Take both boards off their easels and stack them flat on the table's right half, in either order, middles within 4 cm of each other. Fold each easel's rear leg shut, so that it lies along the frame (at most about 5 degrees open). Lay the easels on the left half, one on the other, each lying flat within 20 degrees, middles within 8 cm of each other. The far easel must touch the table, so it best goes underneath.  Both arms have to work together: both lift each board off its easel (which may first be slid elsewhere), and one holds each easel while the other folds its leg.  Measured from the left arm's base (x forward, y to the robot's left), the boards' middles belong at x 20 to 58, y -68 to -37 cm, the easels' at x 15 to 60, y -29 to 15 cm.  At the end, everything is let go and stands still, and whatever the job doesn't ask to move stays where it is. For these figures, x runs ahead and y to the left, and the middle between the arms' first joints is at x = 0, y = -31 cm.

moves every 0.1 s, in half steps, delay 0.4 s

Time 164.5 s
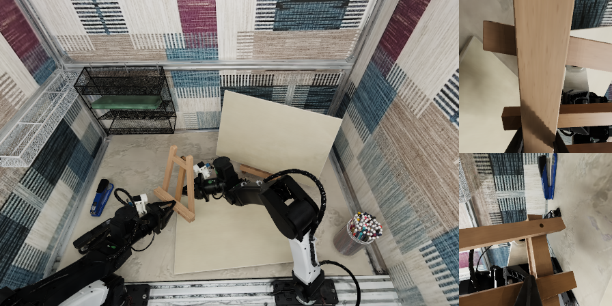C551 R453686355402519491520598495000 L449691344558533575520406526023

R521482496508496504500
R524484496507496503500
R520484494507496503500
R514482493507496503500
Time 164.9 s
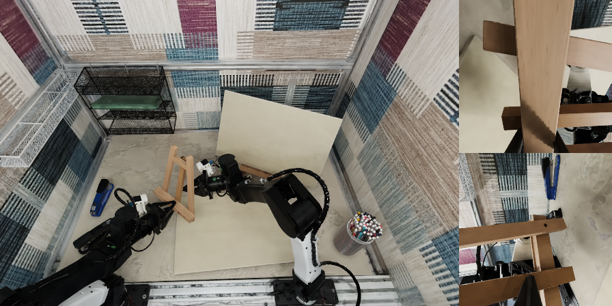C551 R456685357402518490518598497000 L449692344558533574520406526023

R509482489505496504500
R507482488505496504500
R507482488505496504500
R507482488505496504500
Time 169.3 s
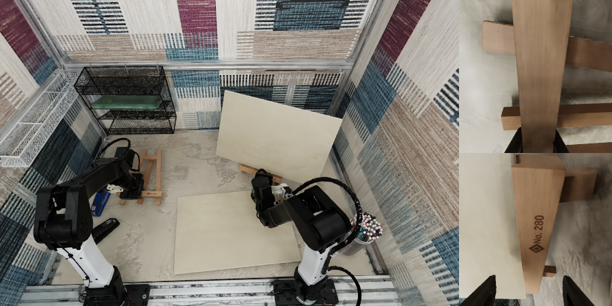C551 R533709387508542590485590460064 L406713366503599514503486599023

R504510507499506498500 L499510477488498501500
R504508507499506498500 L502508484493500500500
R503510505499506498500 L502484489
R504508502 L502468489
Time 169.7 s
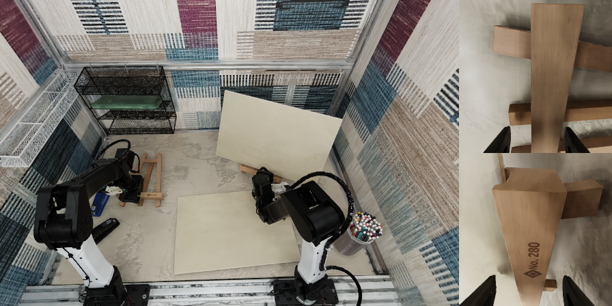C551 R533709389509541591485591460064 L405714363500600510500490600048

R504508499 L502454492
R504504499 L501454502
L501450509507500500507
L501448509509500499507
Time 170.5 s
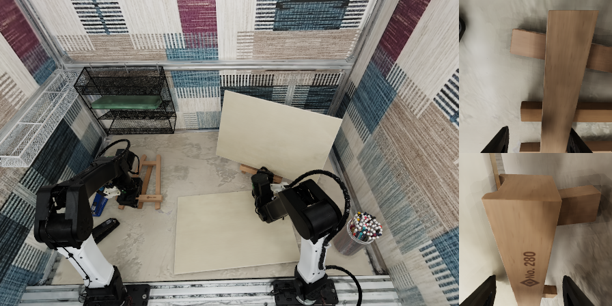C551 R534710390512541590484591461064 L405712358500600501500499600055

L502448518513502498500
L501452516513502498500
L501456516514502500500
L502460518514502500500
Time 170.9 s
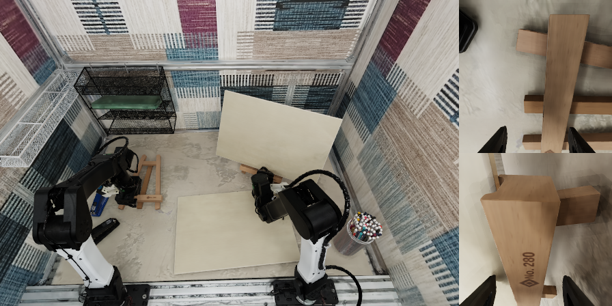C551 R534710390512541590484591461064 L405709358500600501500499600055

L502464521514502500500
L503464522514502500500
L503464522514502500500
L502468521513502498500
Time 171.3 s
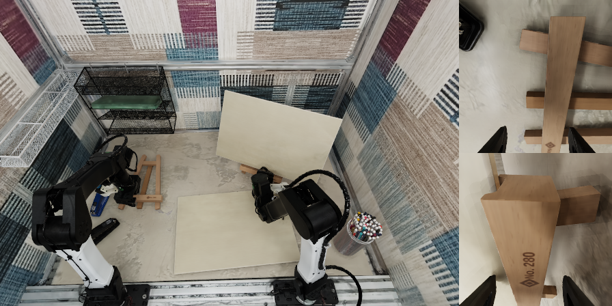C551 R534710390512541590484591461064 L405707358500600500500500600055

L502480511509502499500
L502494503
L503504501
L503504501
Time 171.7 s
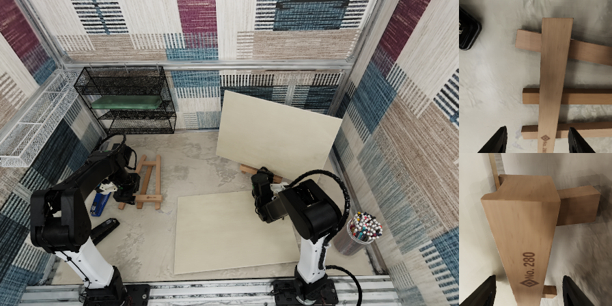C551 R534710390512541590484591461064 L405703360500600505500495600055

L503504501
L503504501
L503504501
L503504501
L503504501
L500504500
L500504500
L500504500
L500504500
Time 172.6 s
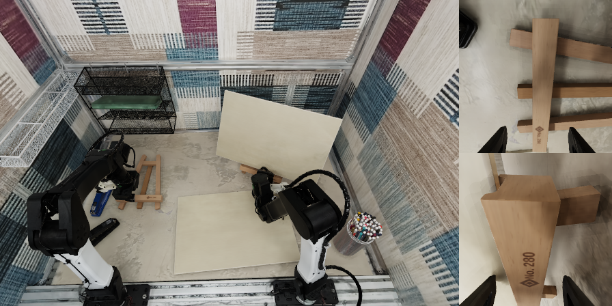C551 R534710390512541590484591461064 L405702360500600507500493600055

L500504500
L500504500
L500504500
L500504500
L499504498
L499504498
R500500500500500500460 L499504498
R500500500500500500460 L501504497
R500500500500500500460 L501504497
R499500498500500500475 L501504497
R499502498498500501478 L499504498
R501502497498500501478
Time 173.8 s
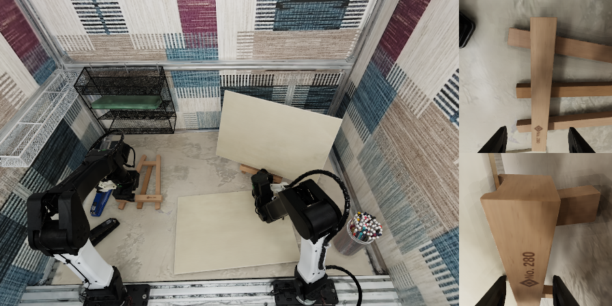C551 R534710390512541590484591461025 L405702361500600507500493600055

R502502499498500501478
R477502508498492501490
R449502517498486501490
R428502507498480501490
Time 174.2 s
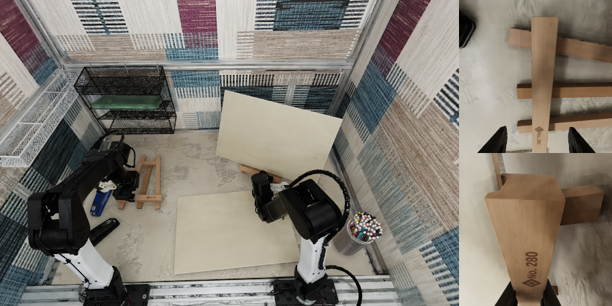C551 R534710390512541591484591461023 L405702361500600507500493600055

R417502491498476501490
R423504479498478501490
R430502485498478501490
R440502490500480500490
R446502495500482500490
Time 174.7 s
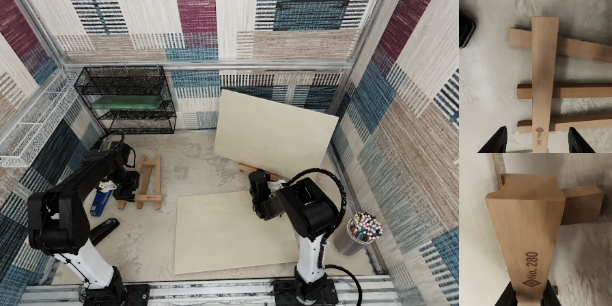C551 R528710391509541591485591461023 L405702361500600507500493600055

R447502497500482500490
R450502497500484500490
R455502497500484500490
R458502499500484500490
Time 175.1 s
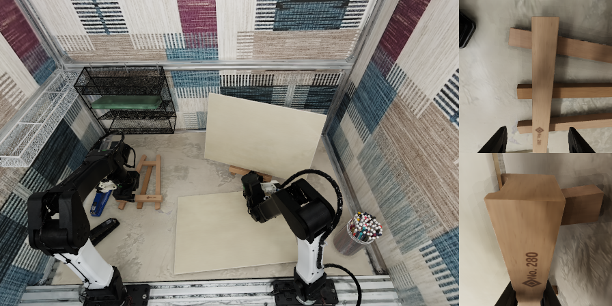C551 R521710390503541591488591459023 L405702361500600507500493600055

R461502502500486500490
R458502506500486500490
R461502507500486500490
R468502502500486500490
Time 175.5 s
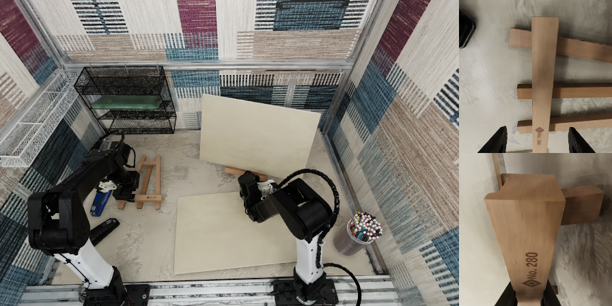C551 R517710390500541591489591459023 L405702361500600507500493600055

R476502499500488500490
R479502497500490500490
R477502498500490500490
R477502498500490500526
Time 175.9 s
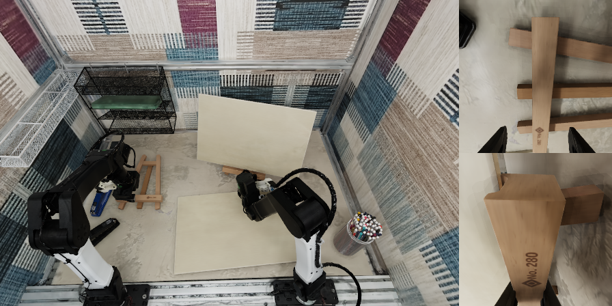C551 R515710391497541591490591459023 L405702361500600507500493600055

R479502497498490501526
R483502497500492500522
R501496502
R513494506503506501500
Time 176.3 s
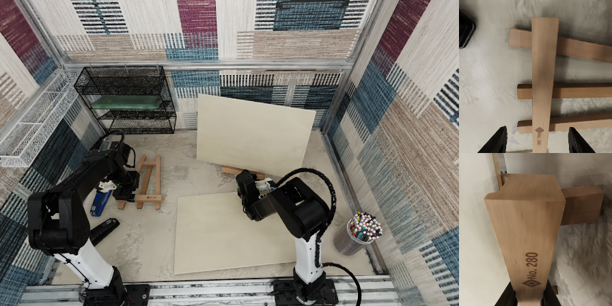C551 R514710391496541591490591459025 L405702361500600507500493600055

R513494506503508501500
R513494506503508501500
R512494504503506501500
R511494505503506501500
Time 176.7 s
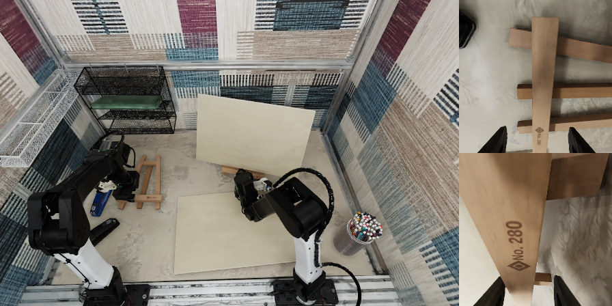C551 R510711390490543590493590457047 L405702361500600507500493600055

R507494503
R504496502
R503496501
hold
hold
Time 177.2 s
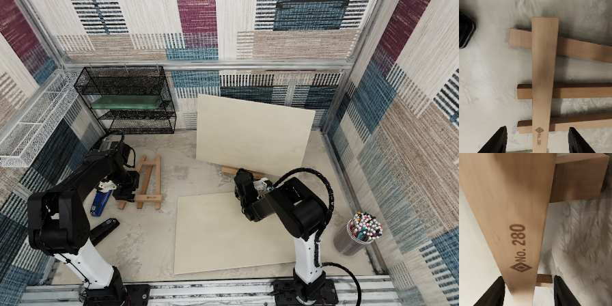C551 R511711390491542590493590457047 L405702361500600507500493600055

hold
R503486472 L511494517509512499500
R507474445501498497500 L521488532519526499500
R508474447 L521488532519524499500
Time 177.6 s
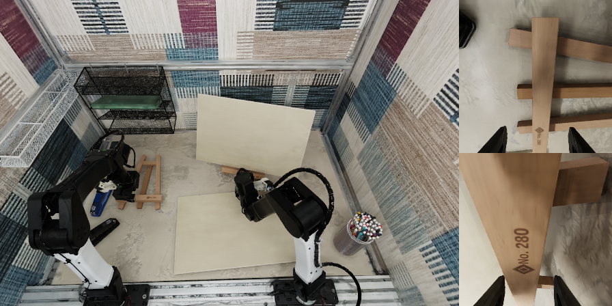C551 R511711390492542591492590458047 L405702361500600507500493600055

R511472462503496486500 L528482539523530499500
R516482477502496474500 L536472546529536497500
R529490476499492462500 L542466556534544497500
R535486474498490458500 L546460561538548496500
R541478475499488455505 L545456564541550497500
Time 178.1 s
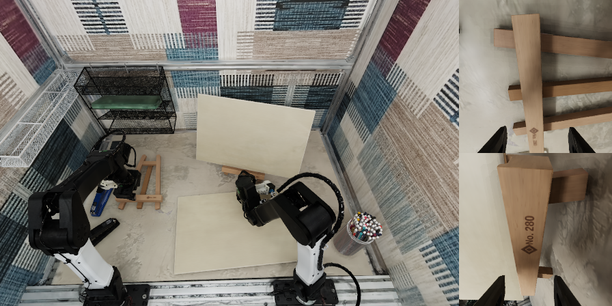C551 R512706385492539592492591460047 L406703363501599512509488599055

R544476476499486452505 L548454564544550497500
R554478476498484451500 L548452564544550497500
R558478478497480452500 L551452565544552497500
R563472479494476456500 L552450567544552497500
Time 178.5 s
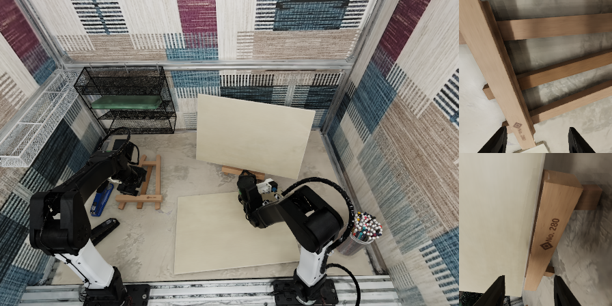C551 R515702383494539592507592462049 L411702370506597523529477593055

R563468479493470457500 L552450567547552498500
R562468481492466460500 L552450564545550496505
R558472478490462463500 L551452562544548497500
R536492478487464470500 L543458550537538497500
